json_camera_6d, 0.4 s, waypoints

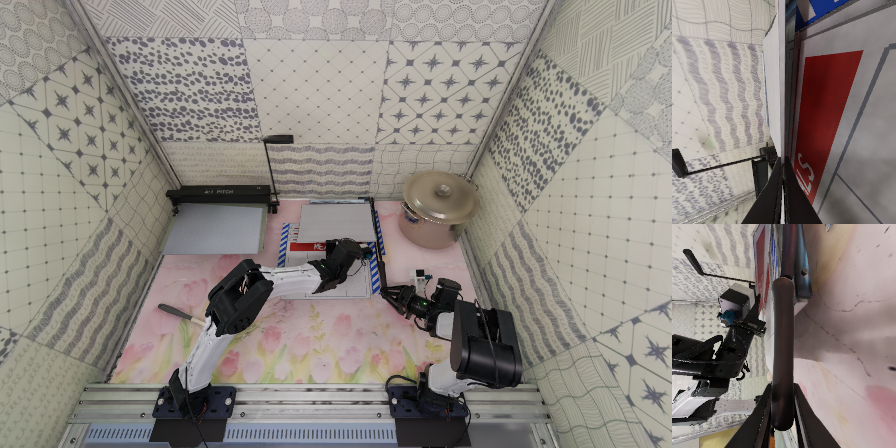R 153 212 882, -82 -24 52, 25 68 69, 22. L 0 63 983, -2 -46 89, 2 89 46, 3. Camera 888, 1 -64 -77
{"right": {"position": [0.153, 0.212, 0.882], "rotation": [0.521, -0.697, 0.492, 0.247, 0.676, 0.694], "gripper": 0.022}, "left": {"position": [0.000, 0.063, 0.983], "rotation": [1.000, -0.024, 0.008, 0.018, 0.889, 0.457], "gripper": 0.003}}

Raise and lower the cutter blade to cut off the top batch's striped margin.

{"right": {"position": [0.154, 0.228, 0.899], "rotation": [0.531, -0.732, 0.426, 0.298, 0.632, 0.715], "gripper": 0.017}, "left": {"position": [0.000, 0.063, 0.982], "rotation": [1.000, -0.016, 0.005, 0.012, 0.888, 0.459], "gripper": 0.000}}
